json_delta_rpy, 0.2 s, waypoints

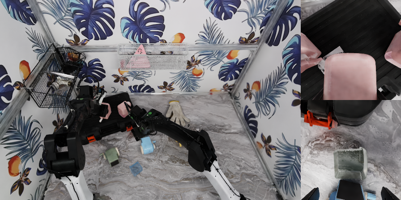R 378 88 76, 29 14 -95, 52 -86 3, 80. L 487 320 150, 53 -14 -83, -25 -97 0, 54. Camera -96 56 872, 67 -1 -74, -2 -100 0

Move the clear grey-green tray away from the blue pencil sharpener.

{"right": {"position": {"x": 0.6, "y": 1.2, "z": -19.1}, "rotation": {"roll": -1.3, "pitch": 1.7, "yaw": 0.8}, "grip": 0.87}, "left": {"position": {"x": -0.8, "y": -1.0, "z": -2.5}, "rotation": {"roll": -0.2, "pitch": 0.0, "yaw": -0.2}, "grip": 0.14}}
